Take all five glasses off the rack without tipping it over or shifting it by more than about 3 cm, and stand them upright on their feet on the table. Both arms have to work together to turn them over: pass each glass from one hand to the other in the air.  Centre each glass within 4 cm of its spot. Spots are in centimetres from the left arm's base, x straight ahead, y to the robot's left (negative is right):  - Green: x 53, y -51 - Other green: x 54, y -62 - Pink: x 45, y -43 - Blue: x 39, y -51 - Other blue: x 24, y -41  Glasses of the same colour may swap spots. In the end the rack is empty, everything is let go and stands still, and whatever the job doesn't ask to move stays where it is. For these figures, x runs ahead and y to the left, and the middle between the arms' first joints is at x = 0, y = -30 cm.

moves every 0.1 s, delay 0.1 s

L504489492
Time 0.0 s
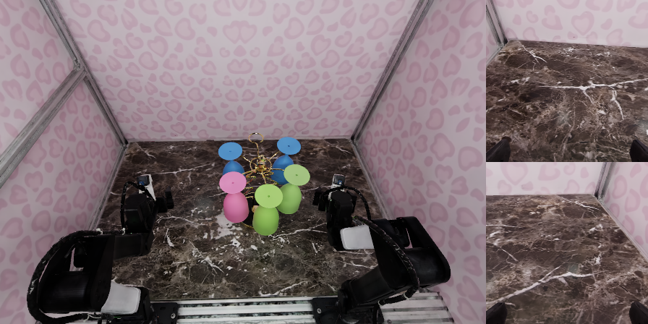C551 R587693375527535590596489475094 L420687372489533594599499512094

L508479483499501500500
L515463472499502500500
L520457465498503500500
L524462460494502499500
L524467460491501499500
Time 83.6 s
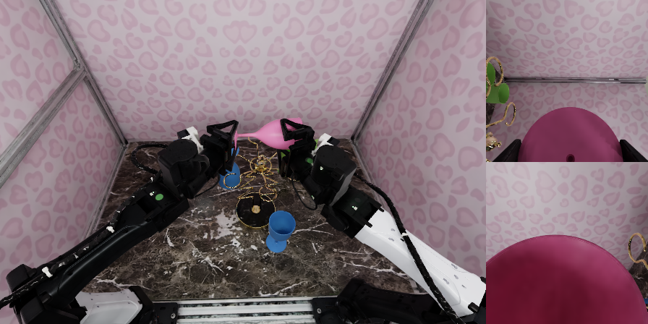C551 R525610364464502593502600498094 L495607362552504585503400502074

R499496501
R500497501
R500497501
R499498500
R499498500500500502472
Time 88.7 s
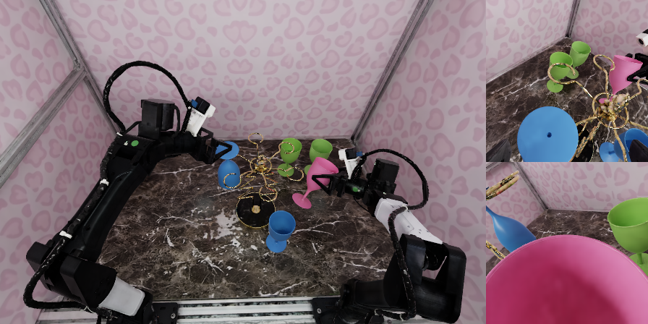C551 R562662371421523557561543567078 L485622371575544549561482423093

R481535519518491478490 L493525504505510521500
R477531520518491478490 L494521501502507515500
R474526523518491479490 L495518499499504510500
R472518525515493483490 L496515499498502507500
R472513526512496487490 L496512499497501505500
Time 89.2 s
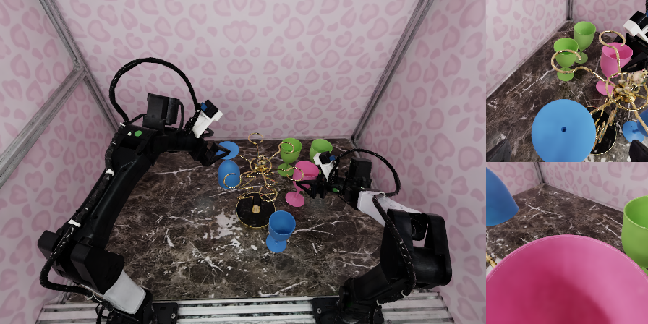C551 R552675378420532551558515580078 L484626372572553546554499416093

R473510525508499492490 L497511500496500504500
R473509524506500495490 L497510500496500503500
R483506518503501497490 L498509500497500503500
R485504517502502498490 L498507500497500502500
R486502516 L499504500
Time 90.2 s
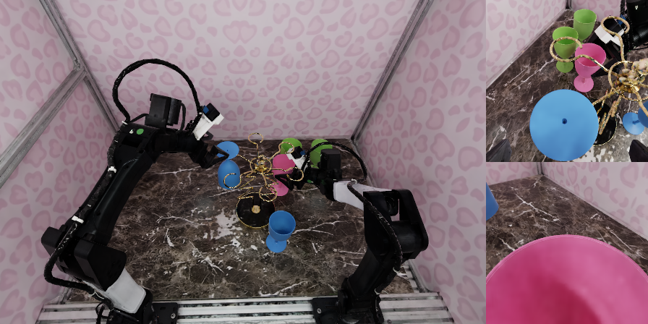C551 R537680390421535551555500584078 L483629372570557543554498416093

R492506506
R494507505
R495507505
R495509505
R495508504
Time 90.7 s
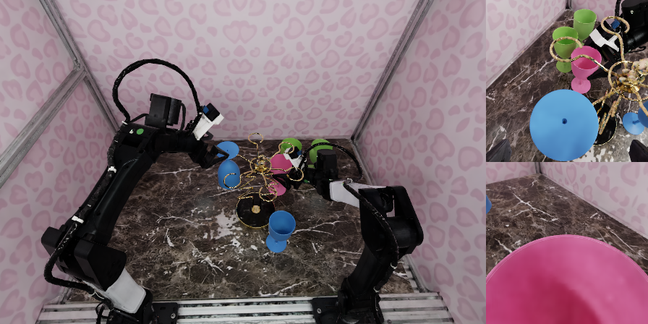C551 R535682392422535552555501583078 L483629372570557543554498416093

R495505502
R496502502
R497502501
R498502501
R498503501
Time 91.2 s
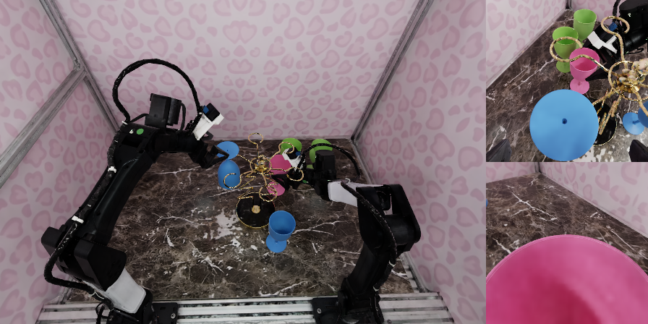C551 R534683392422535552555500583078 L483629372570557543554498416093

R498503500
R498503500
hold
hold
hold
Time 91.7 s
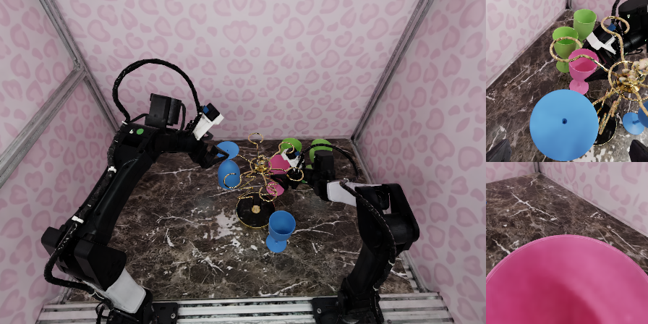C551 R533684392422535552556501583078 L483629372570557543554498416093

hold
R500501499499500500517 L506508505
R500501499499500500517 L512517510502500500500
R500501499499500500513 L516526514
L518535516500500502500
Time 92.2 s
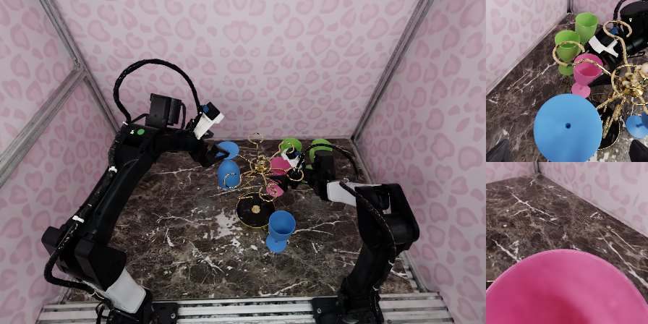C551 R533684392422535552556501583093 L484630374570556545554500416093

R505499496 L518529513
R509497493 L515522509
R515494488 L509514505
R520491483 L506510501
R525487477 L504510500
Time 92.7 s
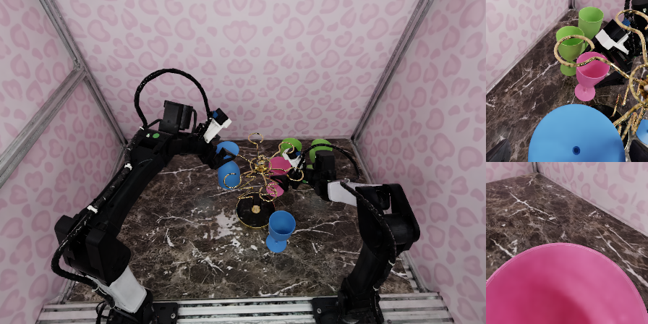C551 R535684392423535553557502582093 L488637378569556545554501416093

R525483473 L504511499
R525482470500496501500 L504512498
R524484468499496501500 L504512498
R523485467498496502500 L504510498
R521485466496496503500 L502506499
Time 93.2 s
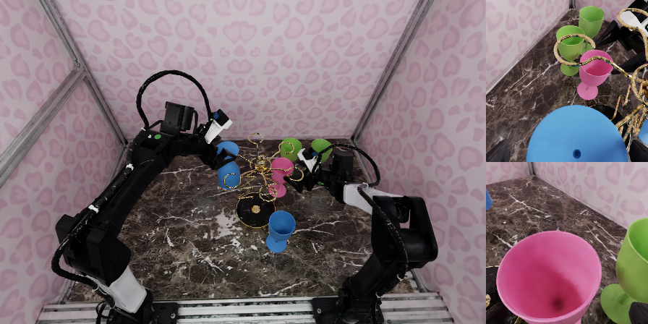C551 R547677387424534555559500581093 L488638378569557545554501416093

R519483465495496505500 L501503500499500500469
R517481465493496507500 L500502500500500500469
R512480466491497510500 L500501500500501500483
R508480467489497512500 L500501500500501500489
R505478469489498513500 L501492499500500501489
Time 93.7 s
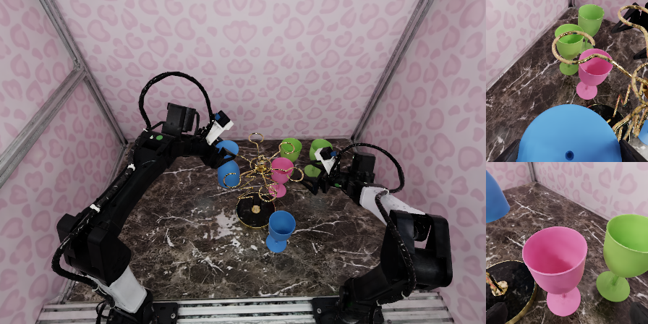C551 R557670380423532555560506580093 L489639378569557545554501416074

R505477471488498514500 L502483498500500502489
R504474472489499514500 L509482494500500506490
R504473473489499515500 L514482489501500509490
R503470475490500515500 L515486487502500509490
R502469476490500515500 L512492489502499508490
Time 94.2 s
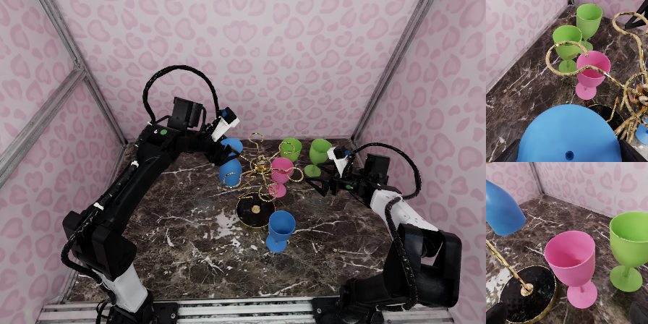C551 R561663373421528554560522577093 L493636377567560544553503415074

R500469477490500515500 L508496494503498507490
R500469477490500515500 L507496498503498506490
R499470477490500515500 L509493500504498504490
R498471478490500514500 L510489501505499503490
R497471478490501514500 L507488505504499501490
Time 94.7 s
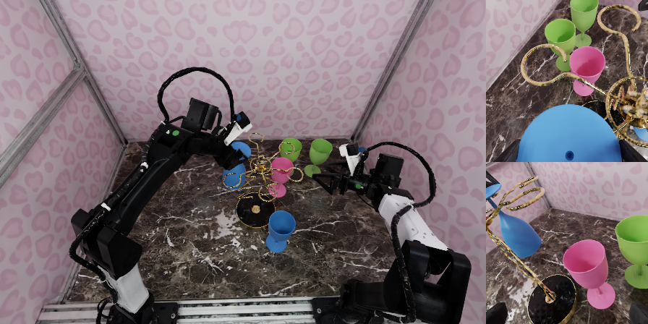C551 R562654368420522555559538571093 L499637374561565544552509415074

R496471479490501514500 L505487510504499500490
R496472479491502515500 L500487514503499499490
R495474480490502515500 L497487516
R494477480491502515500 L490484520503499495490
R493480481490502514500 L484482523504500490490
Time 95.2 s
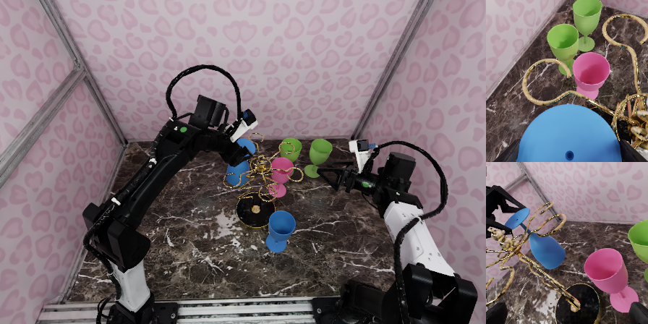C551 R562643363420516557556552564093 L502637378561565546552511415074

R493484483490502513500 L477475528506501485490
R493484484491502512500 L478469532508502482490
R493489487493501510500 L485469525508503484490
R494492488493502509500 L489463522509503484490
R493492490493502509500 L490458520509502483490
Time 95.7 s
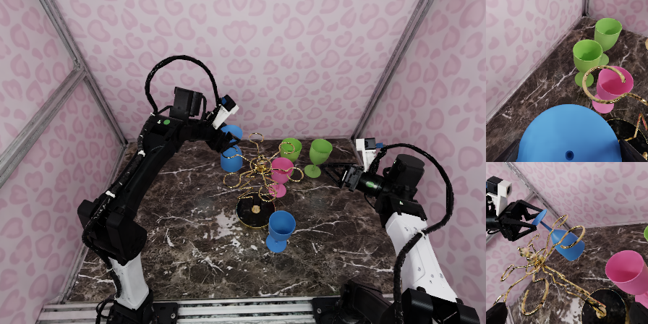C551 R560636359420510560551565557093 L491632390567555551557506418074

R493492489494502508500 L488450521510500482490
R493491490494503508500 L485440519511498481490
R493491491494504508500 L483434518512496480490
R493492492494505507500 L484432515511496480490
R496496494495504505500 L489445509509498485490
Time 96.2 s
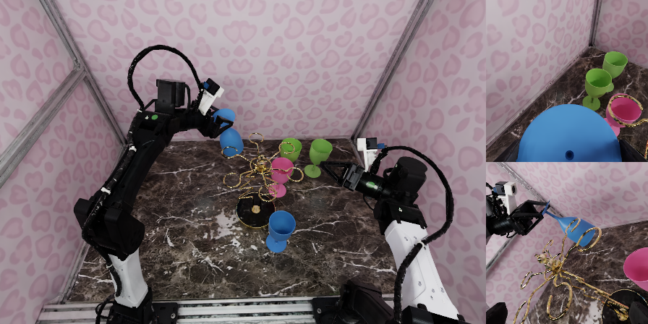C551 R557631356421506560545573551093 L486622398572539557562501421074

R496495494495505506500 L489444506508497483490
R494494494494505507500 L487443505506495480490
R494494494495505507500 L487450504505495482490
R493491493495506507500 L486449500503494480490
R494491494494507508500 L487447495501493477490
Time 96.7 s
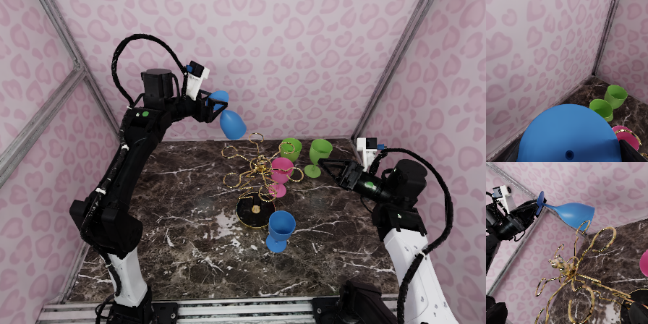C551 R554627353422504563540579545093 L481609403573524564567490427074

R492490493493507509500 L489450489498493475490
R493489493492508510500 L489449482496492474490
R493489494491508511500 L491451477495492474490
R494489494490509511500 L493454474494492474490
R495489495490509511500 L496461472492492475490
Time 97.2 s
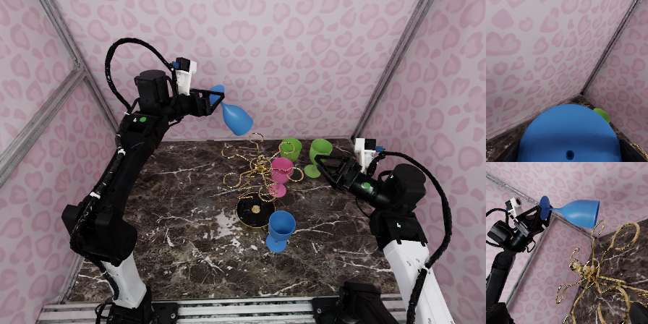C551 R549622350425500566533587538093 L479605402571514569568462437074

R496487495490510510500 L501468470491493476490
R496484495491510510500 L504473468490494476490
R496482494492510510500 L504476468489494476490
R497484494492511510500 L503476468489494476490
R498485495492511510500 L503475468489493476490
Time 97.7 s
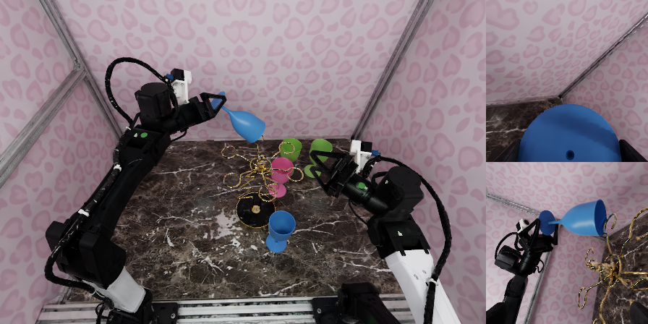C551 R544617347429499570523594525093 L482606393569512572559434455074

R499485496492511510500 L504476467490493475490
R500485497492512509500 L509473462490495474490
R501485496492512509500 L514471456491497472490
R501485496492512509500 L515468455491498471490
R503486496493512509500 L513471456491496471490
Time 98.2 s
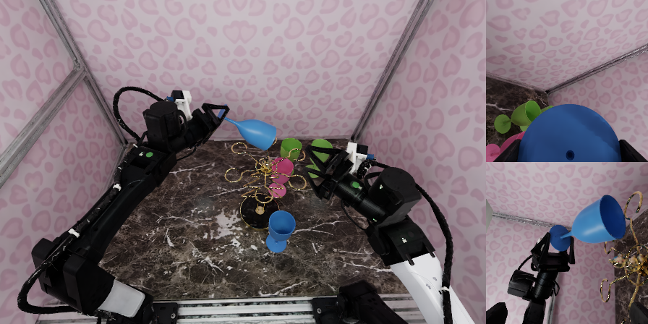C551 R539613345433500575514598513093 L486610382564514576545413478074

R503487497493512509500 L507476463491493473490
R506491499495510506500 L500478477494492480490
R508492500496510505500 L498479481496492481490
R507493501497508504500 L497478483497492483490
R506493500497507504500 L498480480497493484490
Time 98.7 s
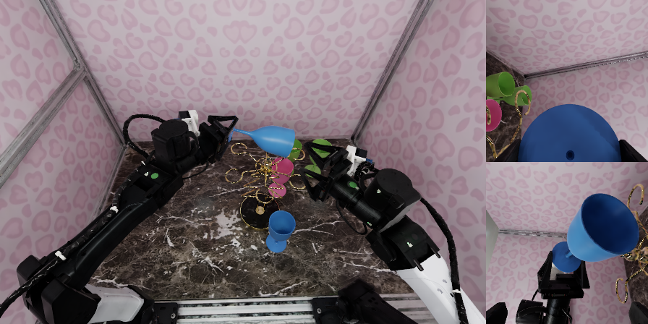C551 R536609343439500579505600504093 L493611371564511576524403494074

R504492498498506503500 L498477481499494485490
R506492498500505502500 L494475487502495487490
R506494499500505501500 L493476490503495489490
R506495500500504501500 L494477490503495490490
R505494499500504501500 L496477488503496490490
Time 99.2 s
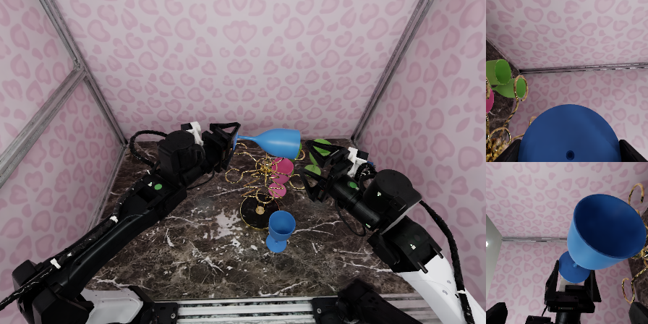C551 R536608343442501582502600500093 L495613366561511579514401503074

R504493498500503501500 L496476487503496490490
R503492497500503501500 L495476488503496490490
R504493498501503501500 L495476488503496490490
R504494498501503500500 L493476490504497491490
R505495499501503500500 L492476493505497492490
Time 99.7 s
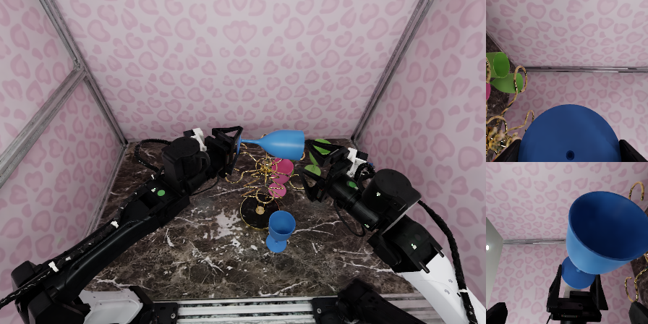C551 R536607343443501582500600499093 L497613363560511580509401507074

R505495499 L491475495506498493490
R505495499 L492475495506498494490
R505494498 L493475495506499495490
R504495498 L492475495506499495490
R503497499 L494477495506499495490
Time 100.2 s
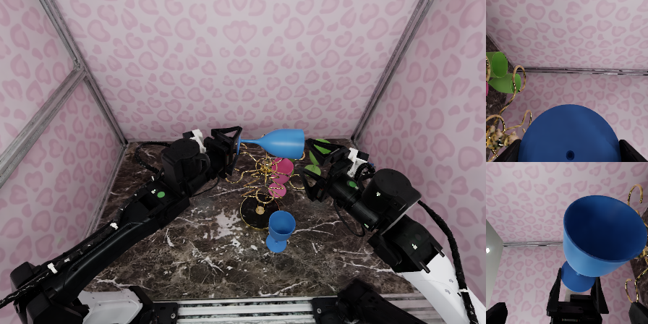C551 R536607343445501583499600498093 L497612362559509580507400506074

L495482497504499496490
L498490499502499498490
L500497500
hold
hold
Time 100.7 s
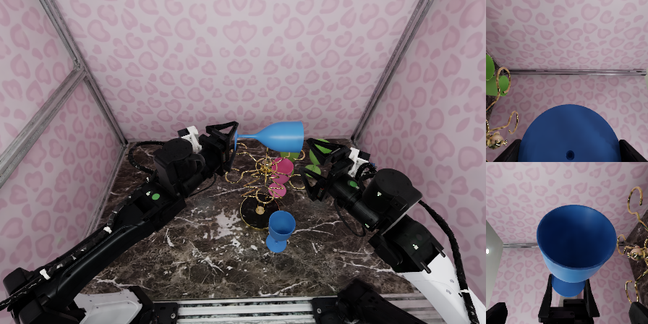C551 R537607343445501584500600498093 L495607361558503581503400502074

hold
R495502510500500501500
R490504519500500503500
R485504528501500504500
R481505536501500505500 L501503501
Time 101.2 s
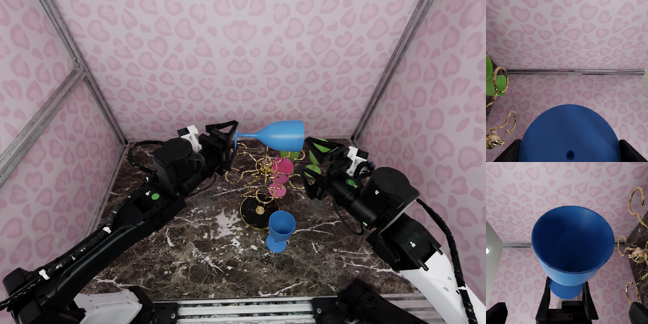C551 R535607345445501584500600499093 L495606361558502581502400501074

R481503535501500506500 L501504501
R482500531502500506500 L501504501
R486493524503500506500 L501504501
R488491520503500506500 L503502500
R490490516503499505500 L503500499
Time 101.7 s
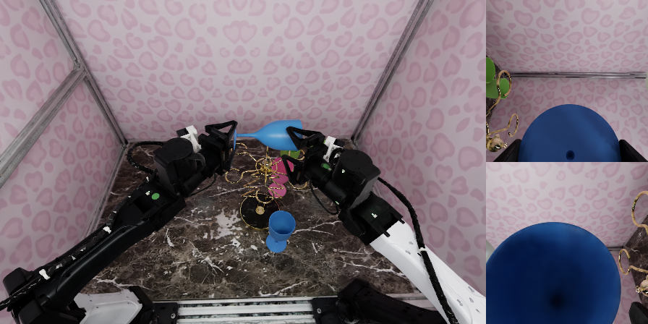C551 R528612358446503584500600496093 L494607362556504583503400503074

R492491512503499504500 L502499499
R496491507502499504500 L502498499
R498491504502500504500 L501498499
R499491501502500504500
R500491501502500504500
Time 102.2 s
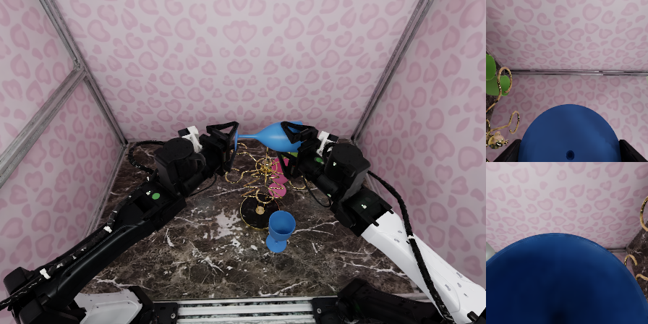C551 R525611362446502584499600497093 L495608361558504581503400503074

R500491501502499504500
R499492501502499504500
R500493501502499503500
R499495500
R499498500501499501472
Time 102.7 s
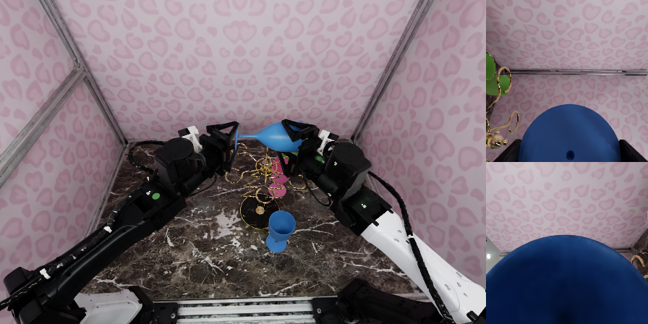C551 R525610363446500584497600498094 L495607361558504581503400503074

R499499499500499501472
R499501500500500500485
R499501500500500500488
R499501500500500500488
R499501500500500500488
L500500500500500500520
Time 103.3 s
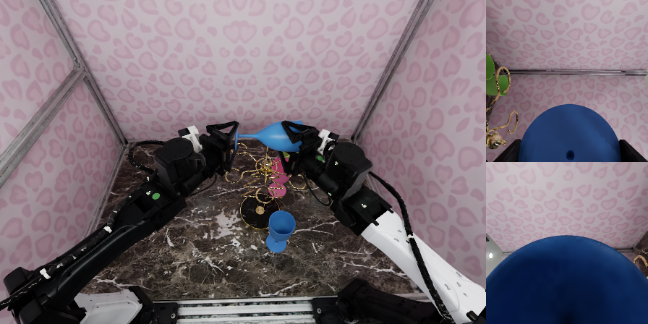C551 R525609363446499584496600499079 L495607361558504581503400502073

L500500500500500500520
L500501500500500500515
L500503500
L500504500
L500505500
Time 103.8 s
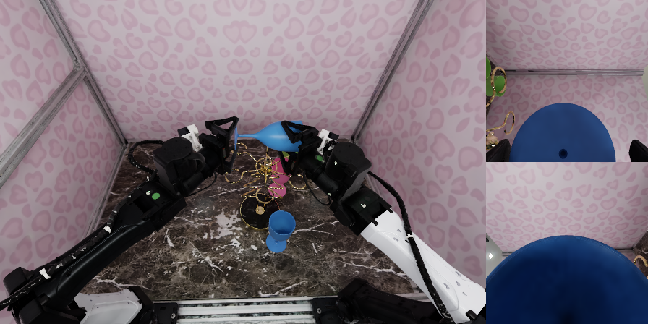C551 R525609363446499584496600499079 L495606361558502582502400501093

R515500499500500499490 L491504492
R530501499500499498490 L482504484
R542501497501498493490 L472505477
R544502492501496489490 L467509474
R538506488500492485490 L467514476497500503500
R521509489498491487490 L478520486495500504500
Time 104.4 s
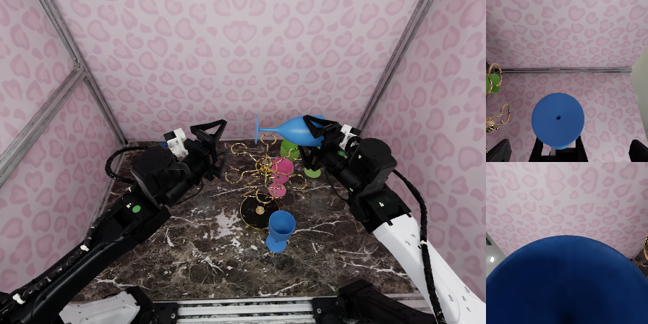C551 R541607365449498586499600502079 L488601353558497581499400497093

R519508488498490486490 L479523487494500505500
R522504486500489484490 L478525486494501505500
R533502487501490482490 L471525482494501506500
R522502488501491486490 L478521486495501505500
R517508488499489485490 L484520487495501504500
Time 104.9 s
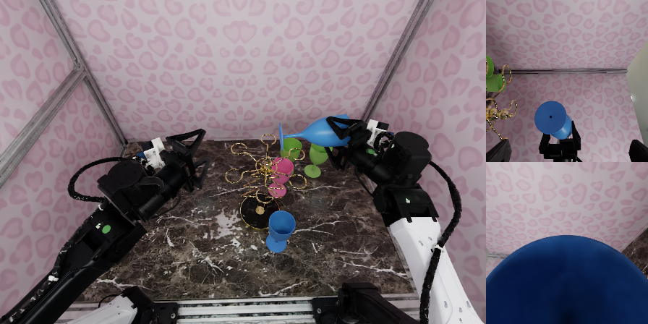C551 R557607365448505585516599504079 L476601345557497582499400497093

R520515490498488483490 L487524490494502505500
R528515492498490483490 L486527491493501505500
R530518491499491481490 L490526496493501505500
R527521489499488479490 L497522498494501504500
R519519489499489483490 L501522502494501504500
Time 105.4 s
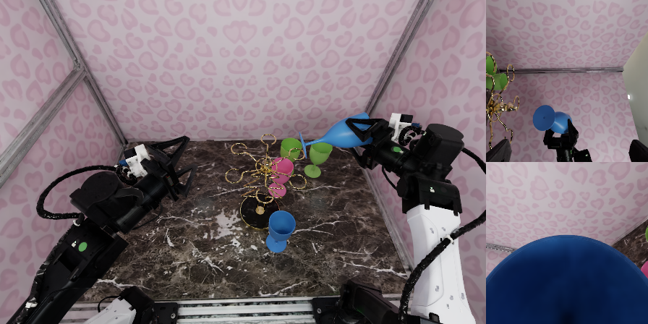C551 R570608364445514583535593508079 L470601339558496582498400496093

R517525489499489481490 L502522504494501504500
R515532488499489480490 L502522505494500504500
R512541489500489477490 L502522505494500504500
R508549490500491476490 L501518504495500503500
R494554490500491478490 L501512503497500502500
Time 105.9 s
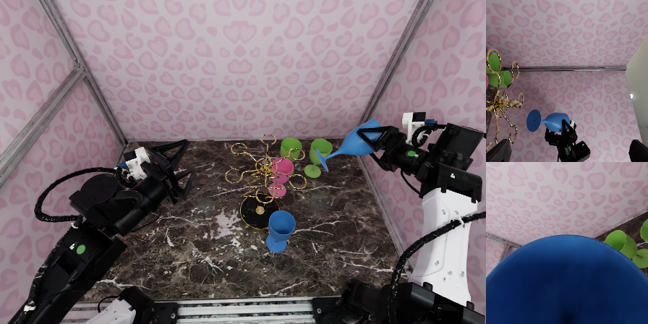C551 R581616364446526580560579515079 L470604339558499581500400499093

R487558491499494481490 L500505502
R484557492499496482490
R481548494503497480490
R483543496505498479490
R485542498505499480490
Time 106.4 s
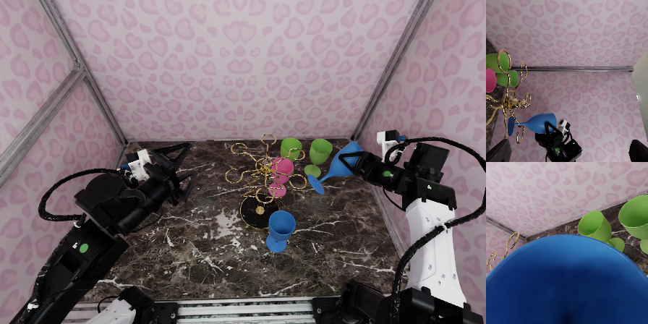C551 R576637362447538576575563521079 L470606340558502581502400501093

R487542500505500480490
R488542501505500479490
R490537501504501480490
R490536501505501479490
R489537501505501477490
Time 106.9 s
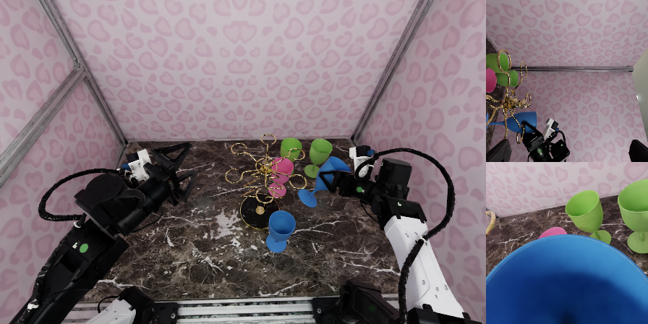C551 R568653362454545576586543527079 L470606340558502581502400501093

R492532500504501481490
R492532500504501479490
R492533502506501477490
R494527500505501481490
R495528507504501483490
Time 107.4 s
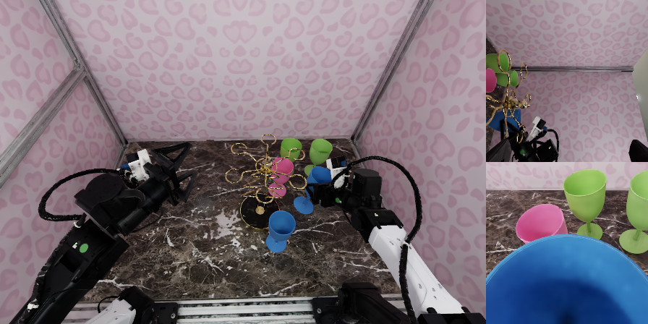C551 R561666362462552577593519533079 L470606340558502581502400501093

R497526515504502485490
R497524515503502488490
R496527515501501491490
R499521516501502494490
R498518517502502495490
